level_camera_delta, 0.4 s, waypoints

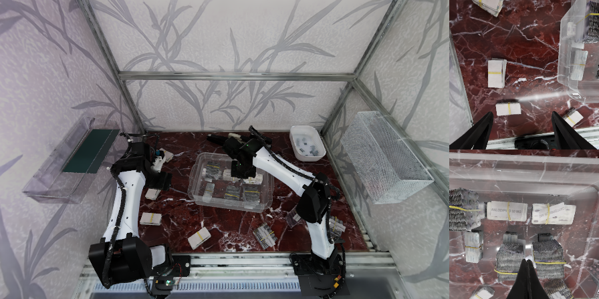R 84 740 454, 1 97 23, 100 1 -9, 0. L -261 696 385, 4 95 30, 99 0 -13, 79. Camera 883, 1 77 63, 100 -1 0

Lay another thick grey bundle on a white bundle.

R484499473494506501557 L500500500500500500501
